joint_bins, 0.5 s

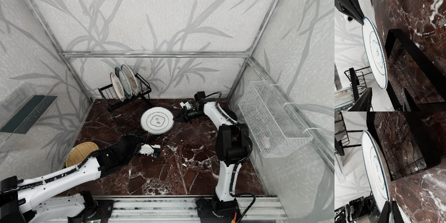R joints 7 118 98 -56 -60 18, 414 -109 169, 2 87 -49, -4 -49 -87, 5. L joints -51 73 46 -6 -24 76, 289 51 186, 80 -34 -50, -45 23 -86, 43. Camera -49 -60 795, 64 0 -77, 0 -100 0

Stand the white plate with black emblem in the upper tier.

128 128 128 128 128 128 0 130 129 128 128 131 129 117
